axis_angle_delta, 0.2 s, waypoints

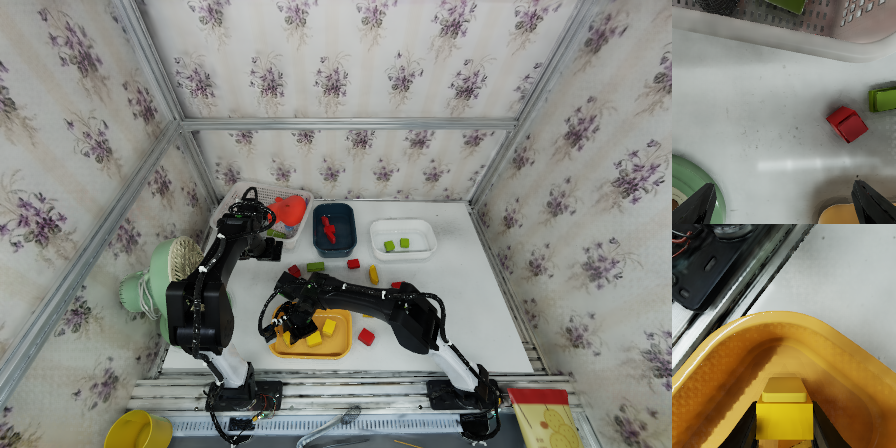R 147 189 47, -29 40 -87, 81 59 0, 31. L 369 287 141, 26 -1 -97, -5 -100 0, 89. Camera -123 64 889, 64 -1 -77, -1 -100 1

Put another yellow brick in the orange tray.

right position: 0.0 0.0 0.0; rotation: -0.03 0.41 -0.91 0.6; gripper: 0.0
left position: 0.0 0.0 0.0; rotation: 0.75 0.59 -0.29 0.1
